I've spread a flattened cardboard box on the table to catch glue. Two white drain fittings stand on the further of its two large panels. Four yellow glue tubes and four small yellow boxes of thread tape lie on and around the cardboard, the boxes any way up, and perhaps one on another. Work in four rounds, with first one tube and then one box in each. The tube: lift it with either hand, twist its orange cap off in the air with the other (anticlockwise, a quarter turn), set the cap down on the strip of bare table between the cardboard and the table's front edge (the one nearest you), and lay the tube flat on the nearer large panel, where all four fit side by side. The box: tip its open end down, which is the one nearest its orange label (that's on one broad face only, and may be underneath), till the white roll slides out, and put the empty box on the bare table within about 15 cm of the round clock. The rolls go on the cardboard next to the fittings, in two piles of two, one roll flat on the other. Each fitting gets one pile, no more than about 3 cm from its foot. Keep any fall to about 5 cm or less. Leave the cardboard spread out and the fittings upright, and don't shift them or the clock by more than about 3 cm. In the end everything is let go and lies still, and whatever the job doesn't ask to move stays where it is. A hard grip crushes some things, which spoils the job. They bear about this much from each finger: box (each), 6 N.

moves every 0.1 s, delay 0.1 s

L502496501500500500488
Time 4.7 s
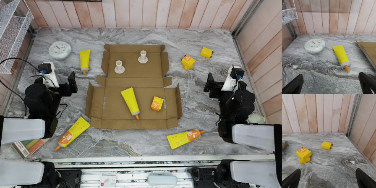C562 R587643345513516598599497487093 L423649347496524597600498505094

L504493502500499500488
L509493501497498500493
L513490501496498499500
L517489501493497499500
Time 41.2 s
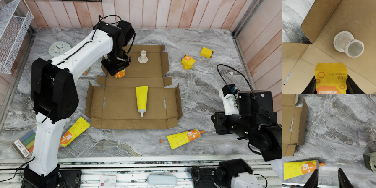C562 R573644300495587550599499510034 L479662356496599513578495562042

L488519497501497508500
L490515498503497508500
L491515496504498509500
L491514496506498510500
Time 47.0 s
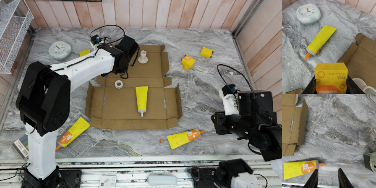C562 R573644300495587550599499510034 L460655365449566555575503566042

L498495506
L498496505
L498496505
L498496505
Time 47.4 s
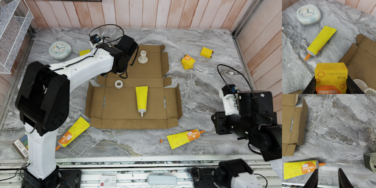C562 R573644300495587550599499510034 L460655366449566555575503566042

L498496505
L499497503
hold
hold
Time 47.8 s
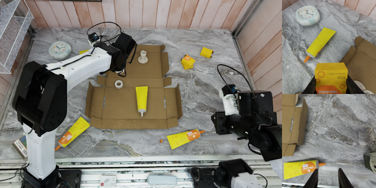C562 R573644300495587550599499510034 L459654367451566557576501565042

hold
hold
hold
R497501502500500500531 L497500501499501500500
R494503503499499500531 L493500501498501499500
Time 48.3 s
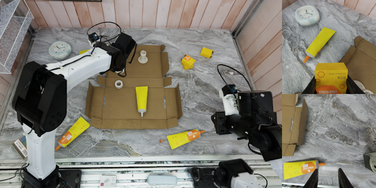C562 R573644300495587550599499511041 L459654367451566557576501565042

R485504508499499500516 L484500503495502497500
R480504513 L475498505494502495500
R472500520502502500500 L467499507491504492500
R469494526505504501500 L464501507489505491500
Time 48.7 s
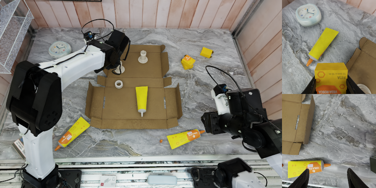C562 R566646301492588546599500517064 L453654368453570553576502565042

R466492530507505502500 L465502510488507490500
R464490532508506503500 L468503512488508489500
R463492533508506503500 L470505511487509489500
R462493532507506503500 L471506512488509489500
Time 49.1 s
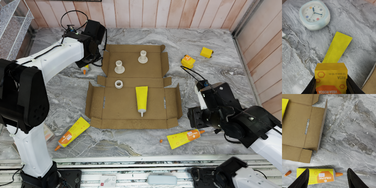C562 R553649307492589545598499520064 L437655371462581545578501563042

R462493532507505503500 L471512511486510489500
R461492532507505504500 L471520509484510489500
R461493531507504504500 L471528508483510490500
R460495530506503503500 L472533505483509490500
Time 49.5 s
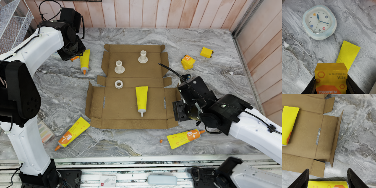C562 R543651313492589545598499519064 L426654375472587540581499559042

R460495529506503503500 L477533503484509491500
R460496529506503503500 L481531503485508491500
R460496528506503503500 L488530502488507493500
R460497528505502502500 L493530501490506494500
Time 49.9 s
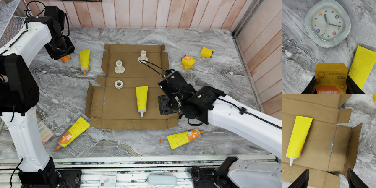C562 R529653320491588546598500521064 L415660377481594529584500554042

R460497528505502502500 L497531499492505495500
R460498527504502502500 L499531502494503496500
R461499526504502502500 L500530501495502497500
R461500526504502501500 L500531499495501498500
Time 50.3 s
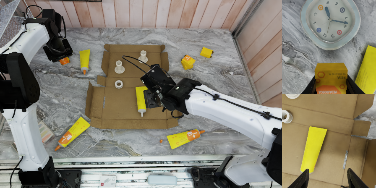C562 R518655326489588547598500522064 L414665376485596524586501552042

R463501524503502500500 L501529500496501498500
R464502523503501500500 L501529499496501498500
R465502522 L500530499496500498500
R465504522 L500531499496500498500
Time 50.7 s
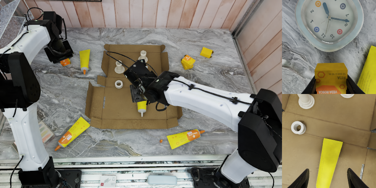C562 R504657333488587547597501524064 L414668377485596524586501550042

R465504522502501499500 L500528499496500499500
R466505521 L500525499496500499500
R471505518 L501522499497500499500
R475505516501501497500 L501521499
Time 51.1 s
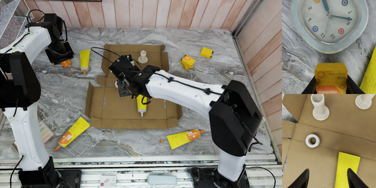C562 R492658339486587548597502525064 L414670377485596524586501550042

R480506513501501497500 L501521499497500499500
R484506512501501497500 L501519499497500499500
R489507511501502497500 L501517499
R491508510501502497500 L501512498
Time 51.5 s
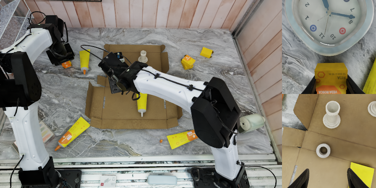C562 R484660343485587548597502526064 L414673377486596523586501550042

R493508509501502497500 L500505499
R494507509501502498500
R495507508
R496506508
